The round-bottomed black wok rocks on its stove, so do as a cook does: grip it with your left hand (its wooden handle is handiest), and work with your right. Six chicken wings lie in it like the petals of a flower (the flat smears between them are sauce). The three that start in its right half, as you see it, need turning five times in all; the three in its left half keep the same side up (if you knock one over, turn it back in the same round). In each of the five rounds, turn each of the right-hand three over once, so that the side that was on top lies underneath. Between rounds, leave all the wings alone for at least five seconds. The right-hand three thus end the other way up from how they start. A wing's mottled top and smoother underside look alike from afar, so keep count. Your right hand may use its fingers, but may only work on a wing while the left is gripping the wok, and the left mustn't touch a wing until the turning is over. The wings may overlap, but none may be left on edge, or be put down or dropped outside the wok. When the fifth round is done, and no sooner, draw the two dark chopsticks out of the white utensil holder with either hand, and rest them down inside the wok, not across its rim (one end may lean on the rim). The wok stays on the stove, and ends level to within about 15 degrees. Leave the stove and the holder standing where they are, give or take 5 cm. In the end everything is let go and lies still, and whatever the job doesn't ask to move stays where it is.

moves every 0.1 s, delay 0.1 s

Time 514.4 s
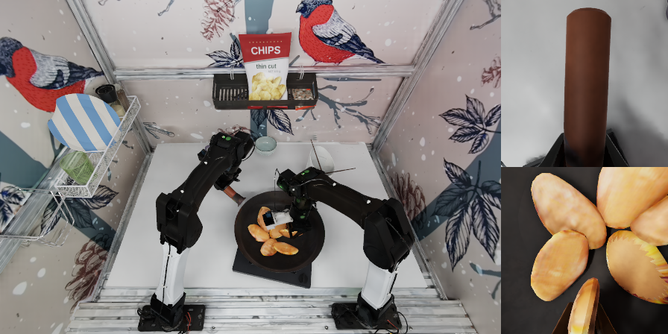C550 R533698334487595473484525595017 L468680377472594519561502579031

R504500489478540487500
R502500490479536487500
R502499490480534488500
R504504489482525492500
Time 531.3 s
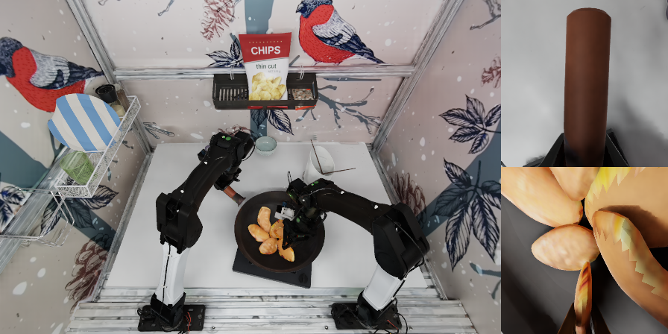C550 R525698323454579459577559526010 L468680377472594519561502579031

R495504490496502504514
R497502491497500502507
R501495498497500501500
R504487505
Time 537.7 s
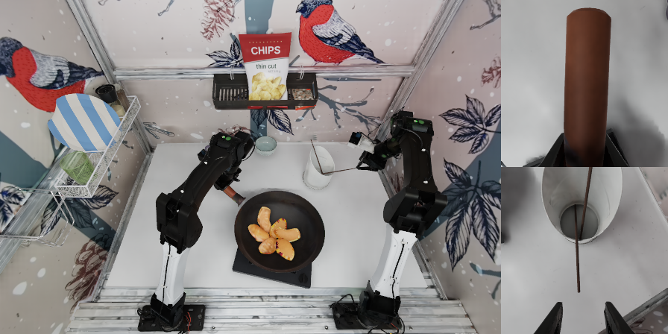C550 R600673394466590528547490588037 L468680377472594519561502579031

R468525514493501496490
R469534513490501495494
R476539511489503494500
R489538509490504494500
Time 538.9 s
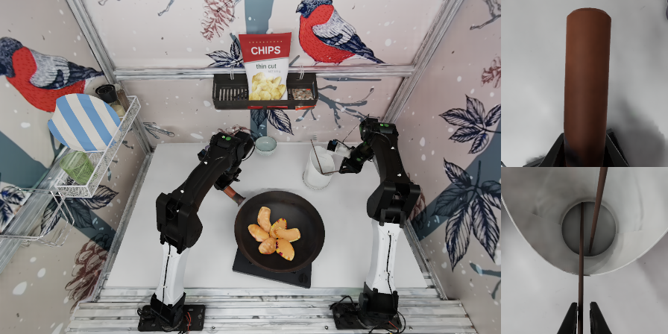C550 R589690399471595513547502588011 L468680377472594519561502579031

R499500500500501498495
R499500500500500499495
hold
hold
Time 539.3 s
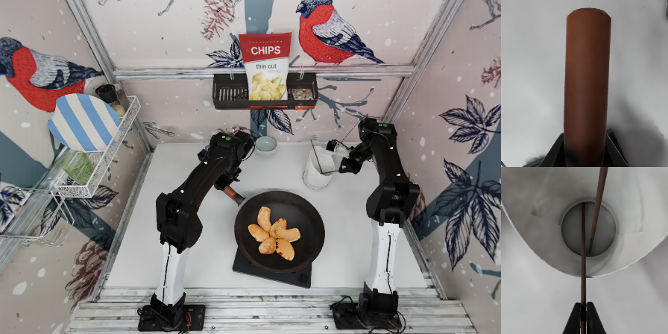C550 R589691399472595513548502588004 L468680377472594519561502579031

R500500500500500499505
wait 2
R504489498502498500500
R508479497504497501500
R513465495510494501500
R517455493515490502500
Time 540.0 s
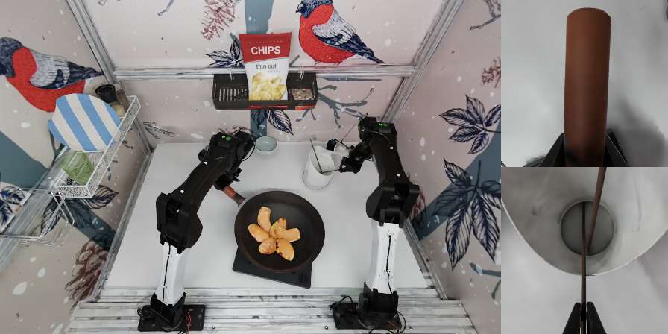C550 R589689400473595515547499588005 L468680377472594519561502579031

R519443487518489506500
R521429486523488510500
R518425480524488516500
R512427474524486521500
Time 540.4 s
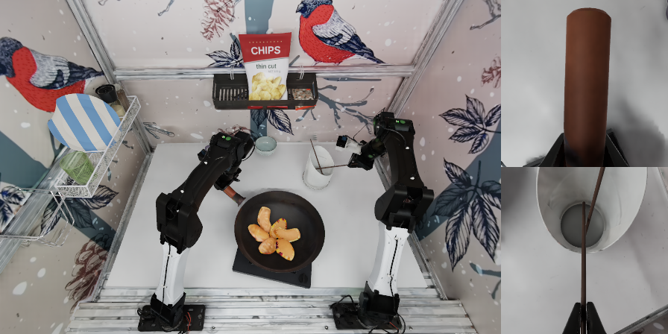C550 R595676397469592526540488591005 L468680377472594519561502579031

R503449479517488518500
R496468486511491514500
R491482493506493509500
R490487495504495507500
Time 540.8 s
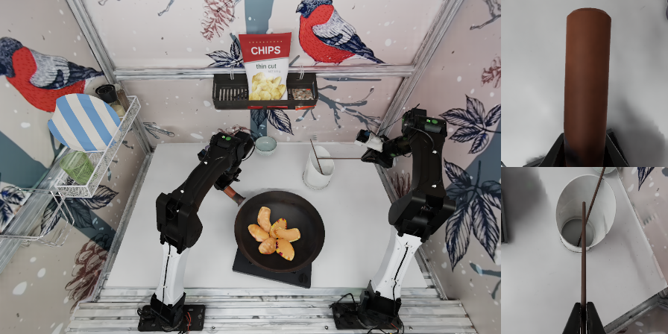C550 R600664392458584536537480591005 L468680377472594519561502579031

R493486496504496506500
R494486496504497505500
R496487497504498505500
R498489498503499503500
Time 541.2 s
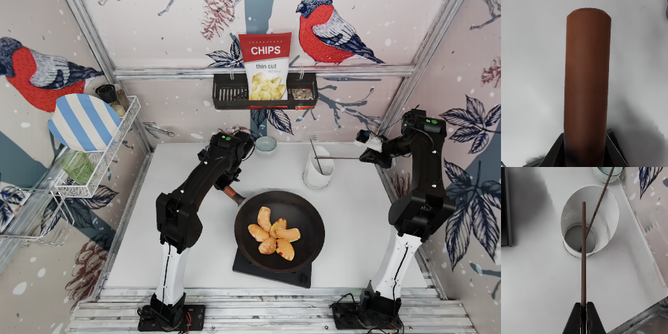C550 R598664392453581535534480592005 L468680377472594519561502579031

R499490498503499501500
R501492499
R502495499
R503498499
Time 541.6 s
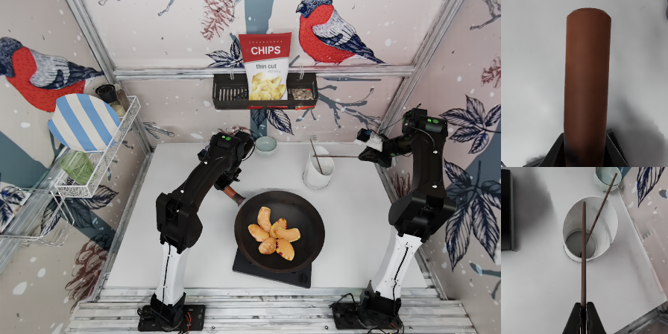C550 R597661391451579536532478592005 L468680377472594519561502579031

R503500500
R502501500
R501502500
hold
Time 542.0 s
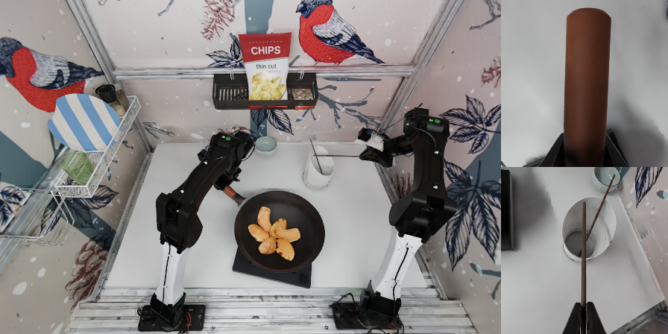C550 R597661391451579537533477592005 L468680377472594519561502579031

hold
R501502500
R501503500
R501503500
R501503500
R492503485493505508500
R483503469487509517500
R464501453487511521500
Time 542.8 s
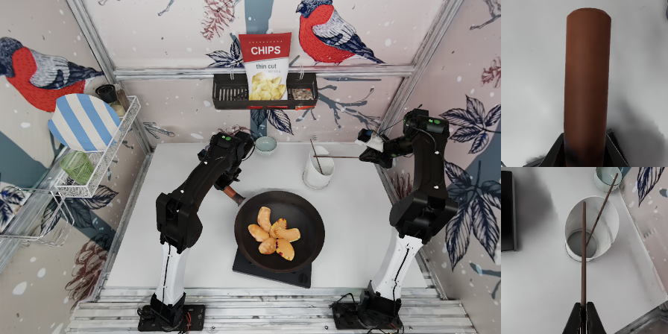C550 R596662388449579534535483592005 L468680377472594519561502579031

R449493449493513520500
R437490449500512515500
R431488454505512511500
R432491460507514507500
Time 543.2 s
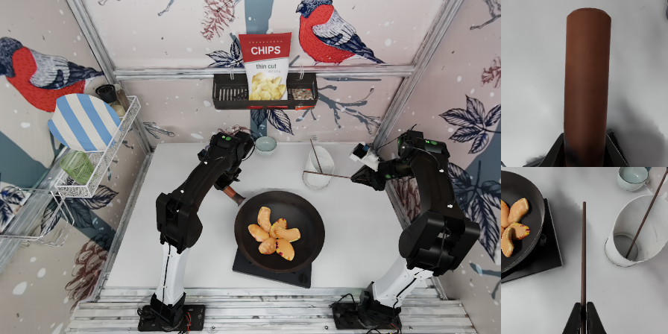C550 R581664366441575530547501588005 L468680377472594519561502579031

R438496464505518505500
R444500467504526503500
R447503469503532502500
R450505472502539502500
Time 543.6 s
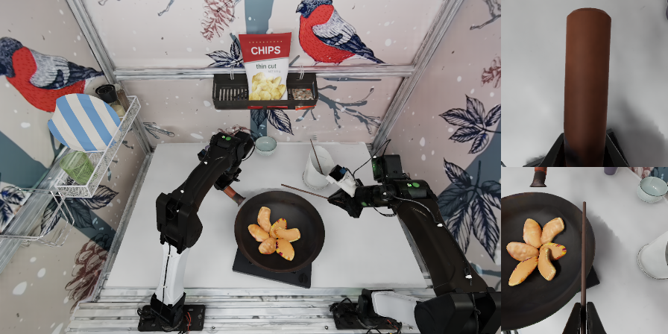C550 R557664345442572538555499584005 L468680377472594519561502579031

R454504477502544503500
R460505484503548503500
R466507488504550504500
R473508493505548504500
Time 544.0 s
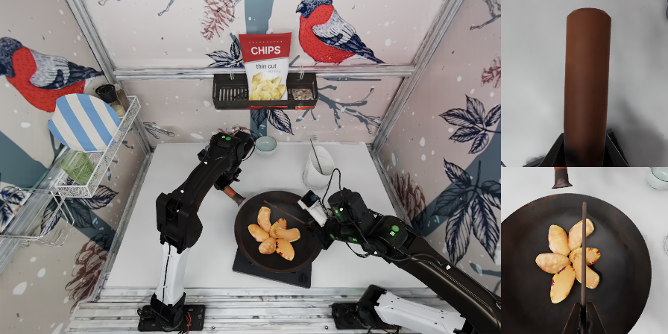C550 R536668327453575548570499571005 L468680377472594519561502579031

R476509494507545504500
R479515494507540505500
R478518491509534506500
R483523495509527507500
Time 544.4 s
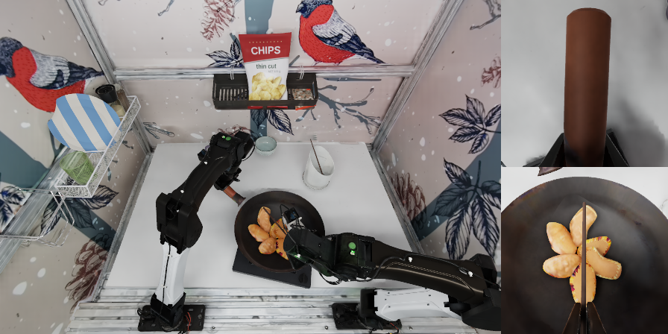C550 R526676319474576559589495546005 L468680377472594519561502579031

R487528497508521507500
R493529503508516507500
R495530505507511506500
R494517507507507506500
